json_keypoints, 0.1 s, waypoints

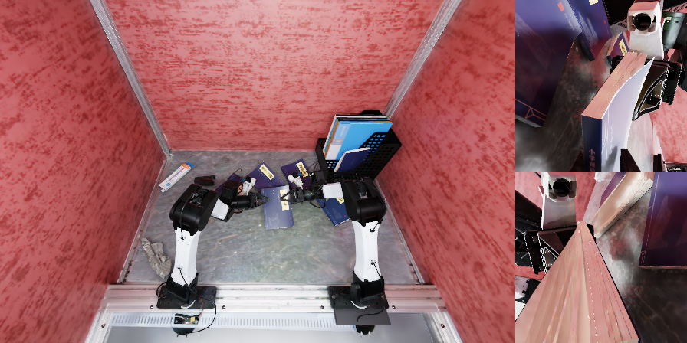R 390 -64 57, -7 98 -21, 40 -16 -90, 22. L 380 18 59, 24 -93 -27, -33 -34 88, 21. Camera -119 62 883, 63 -1 -78, 0 -100 1
{"right": {"points": [398.7, -181.3, 82.2, 381.9, -60.8, 76.1, 398.5, -67.7, 38.4]}, "left": {"points": [350.4, 129.3, 91.6, 372.9, 10.5, 76.9, 386.3, 24.7, 40.8]}}

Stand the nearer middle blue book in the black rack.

{"right": {"points": [400.9, -184.5, 92.9, 387.0, -65.2, 83.6, 397.1, -67.1, 66.4]}, "left": {"points": [354.9, 127.0, 91.5, 376.8, 9.0, 80.7, 385.9, 14.0, 63.6]}}
